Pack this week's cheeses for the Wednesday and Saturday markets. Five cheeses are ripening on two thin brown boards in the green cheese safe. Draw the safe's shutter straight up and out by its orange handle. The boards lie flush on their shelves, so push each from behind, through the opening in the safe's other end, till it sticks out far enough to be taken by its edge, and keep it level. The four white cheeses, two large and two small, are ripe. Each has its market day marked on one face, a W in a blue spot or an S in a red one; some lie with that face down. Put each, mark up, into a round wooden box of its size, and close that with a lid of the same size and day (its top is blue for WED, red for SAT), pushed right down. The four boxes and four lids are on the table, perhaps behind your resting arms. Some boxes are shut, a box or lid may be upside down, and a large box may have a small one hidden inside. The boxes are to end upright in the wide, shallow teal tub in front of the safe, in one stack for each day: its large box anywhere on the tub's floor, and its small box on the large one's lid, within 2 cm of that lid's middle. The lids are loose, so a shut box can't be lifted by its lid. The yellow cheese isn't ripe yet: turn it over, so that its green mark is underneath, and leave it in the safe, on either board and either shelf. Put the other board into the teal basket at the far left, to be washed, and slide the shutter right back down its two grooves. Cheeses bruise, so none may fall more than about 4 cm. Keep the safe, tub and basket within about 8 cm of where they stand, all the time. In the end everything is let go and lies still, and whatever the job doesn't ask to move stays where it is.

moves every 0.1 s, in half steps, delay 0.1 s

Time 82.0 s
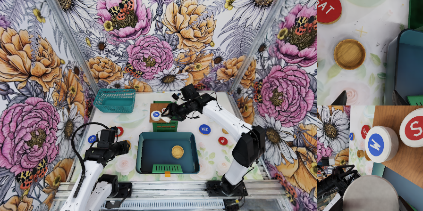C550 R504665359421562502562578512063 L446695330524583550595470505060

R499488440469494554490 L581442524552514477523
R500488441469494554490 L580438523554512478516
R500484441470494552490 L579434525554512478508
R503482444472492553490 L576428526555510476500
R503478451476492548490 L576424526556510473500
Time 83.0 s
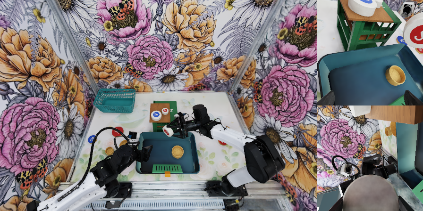C550 R507672343403522488524594477063 L477683329555543572583465457087

R502480486505494509490 L560416514547510473500
R502486486504494506490 L552414511544508472500
R503490488502494505490 L547414508542508471500
R501496492 L548424502538512473500
R502500496 L540430498533510475500
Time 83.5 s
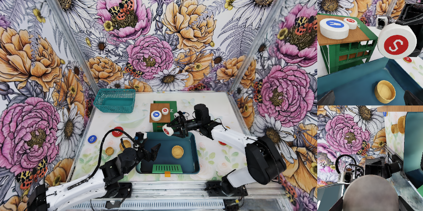C550 R507668342402517486520596479063 L488678331562524574578471444087

L529432498528508477500
L527434495526508477500
L524444496523508479500
L525448494520508480500
L523448493520510480500
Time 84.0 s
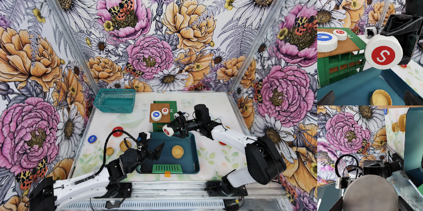C550 R507668342402517485519596479063 L493674332566515574575474439087

L524450491520510480500
L522452490519510482500
L518454490516508483500
L512456488514508484500
L509462489511508485500
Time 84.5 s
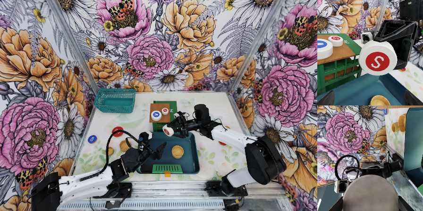C550 R507668342402517486519596479063 L495672332567510574573476436087

L509466489509508484500
L509466489508508486500
L509468489508508486500
L507472490508506488500
L506476492507504490500
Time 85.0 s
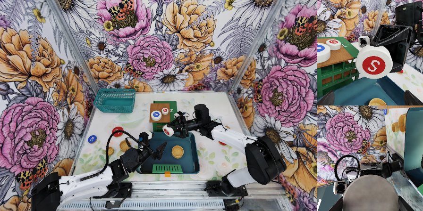C550 R507668342402517486519596479063 L496670332569506573571475435087

L502484495505502494500
L501490498
hold
hold
hold
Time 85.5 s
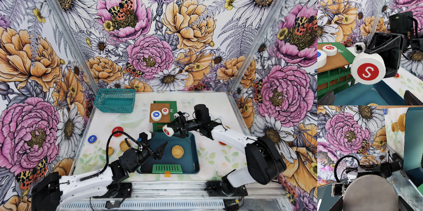C550 R507669342402517485520596479063 L497667331570501572569475433087

L499504502
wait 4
L514506517
L526508529
L529504533
L530488531502502495500
L527458528508502486500
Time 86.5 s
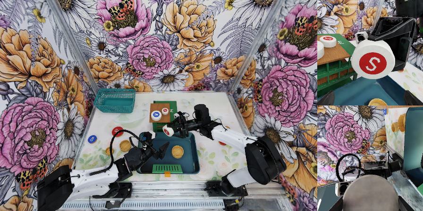C550 R507669342402517485520596479063 L500675334570509571571477433087

L527450528510502483500
L521458523508500486500
L518464519507500490500
L516466518505500489500
L517468521504498491500
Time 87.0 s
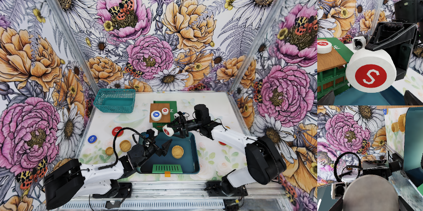C550 R507669342402517485520596479063 L503673337571505571569476432087

L516474523503498493500
L516474523503498493500
L511474518503498493500
L509476513503498493500
L507476510503500493500
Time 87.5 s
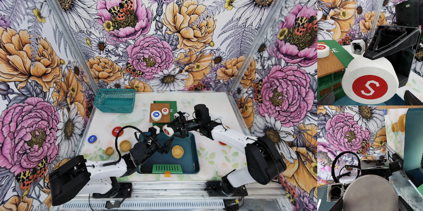C550 R507668342402517486520596479063 L505672340571504571569475432087

L507478510503500493500
L505478509502498495500
L504478511502498495500
L502482510
L501492507
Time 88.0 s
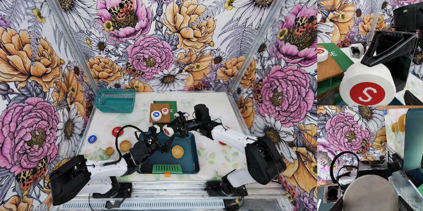C550 R507668342402517486520596479063 L506670340571501571569475432087

hold
hold
hold
hold
L500498500500500500468
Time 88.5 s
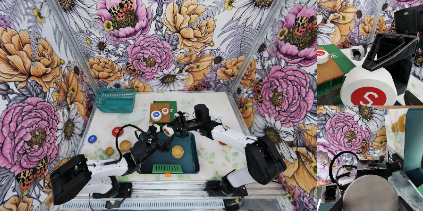C550 R507668342402517486520596479063 L506669341570501571569475432087

L500498500500500500468
L498498499500500500483
L501498498500500500492
L501498498500500500492
L501500498500500500493
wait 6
R500502500500502500520
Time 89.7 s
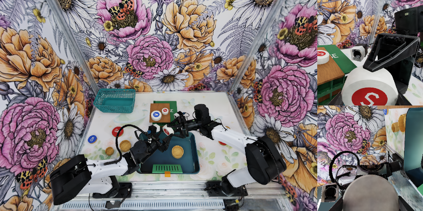C550 R507668342402517486519596479063 L506669341570501571569475432063

R500502500500502500520
R500502500500500500514
hold
R500502496
R500502496
R500502496
hold
R513500499 L491498491
R524498500 L483496484
R527496499 L480498480
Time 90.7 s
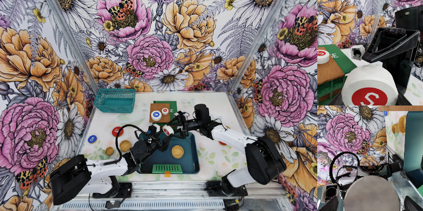C550 R508668343402517487519596479082 L506669341570501571569475432063

R526490496 L480506480
R521486492 L483518484496500505490
R519484491 L484524486495500506490
R519482491502494501500 L484520486495500506490
R519482491501494503500 L484518486498500505490
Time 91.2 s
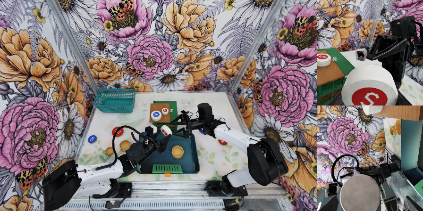C550 R512668344402518488520596478082 L503665338570498571568474432063

R519482491501494503500 L485518484498500505490
R515486491501494503500 L488522488496500505490
R509486491501494503500 L493524492495500506490
R505488489501494503500 L495524498495500506490
R502488490501494503500 L495524498498500505490
